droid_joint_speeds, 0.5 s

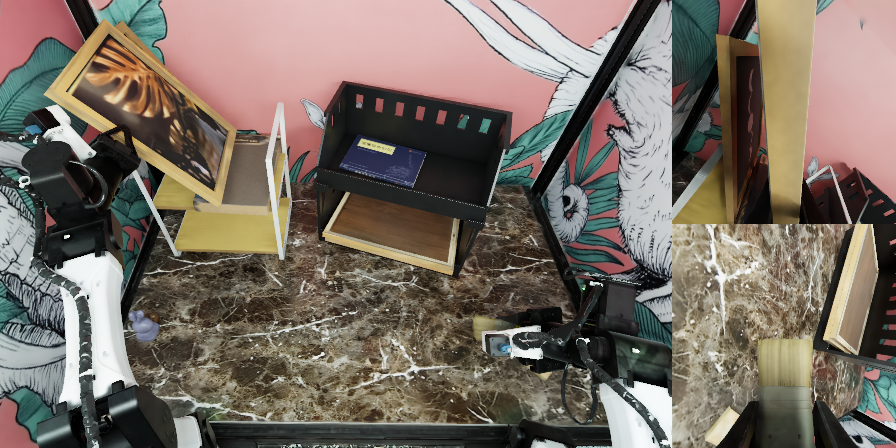R joints -14 44 52 -70 -28 -105, 187 -265 199, 52 36 -78, 82 4 57, 37. L joints 24 77 83 -5 21 -37, 418 425 458, 100 5 0, 4 -79 61, 14. Camera -120 52 880, 63 0 -77, 1 -100 0

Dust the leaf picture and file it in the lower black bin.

[0.15, 0.03, 0.01, 0.08, 0.06, 0.09, 1.00, 0.10, -0.50, -0.53, 0.24, 0.28, -0.63, 1.00]
